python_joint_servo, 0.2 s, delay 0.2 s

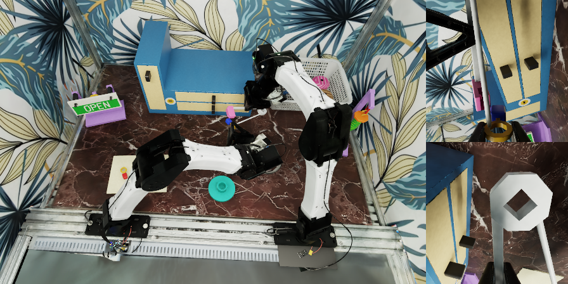R joints 20 118 114 -73 -14 96, 404 -109 151, 9 31 -95, -95 -25 -17, 7. L joints -70 125 89 -29 -84 41, 313 -57 148, 95 29 -11, -18 23 -96, 22. Camera -173 6 848, 52 0 -86, 4 -100 2
right.servo_j([0.357, 2.064, 1.986, -1.270, -0.252, 1.673])
right.gripper.move(0.007)
left.servo_j([-1.229, 2.181, 1.553, -0.501, -1.461, 0.716])
left.gripper.move(0.022)

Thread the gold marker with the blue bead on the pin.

right.servo_j([0.379, 2.063, 1.978, -1.266, -0.260, 1.669])
right.gripper.move(0.000)
left.servo_j([-1.221, 2.213, 1.597, -0.407, -1.460, 0.792])
left.gripper.move(0.000)
